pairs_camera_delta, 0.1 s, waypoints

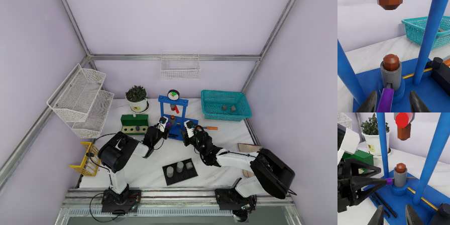R 87 105 832, -53 -46 71, 84 -42 35, 29. L -7 80 910, 54 -51 67, 84 44 -33, 41. Camera 869, 0 -63 -77

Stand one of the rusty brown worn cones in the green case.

R: position x=+0 y=+0 z=-1 rotation rx=+0.1 ry=-0.2 rz=-0.1 grip=-1 | L: position x=+4 y=-15 z=-4 rotation rx=+3.9 ry=+1.2 rz=-3.0 grip=+1
